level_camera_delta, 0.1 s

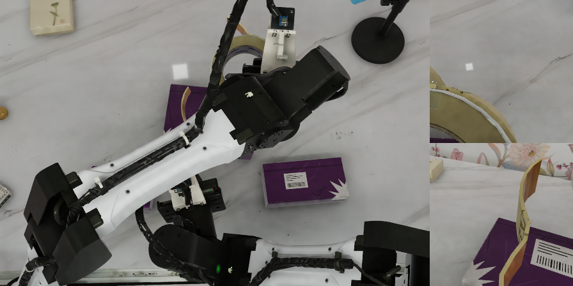R -46 711 235, -18 19 96, 97 -11 21, 1. L 98 642 373, 9 63 77, 100 -3 -9, 24. Camera 851, 0 94 35, 100 0 0

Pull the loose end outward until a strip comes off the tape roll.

R502498501499496499499 L501506511499503502476
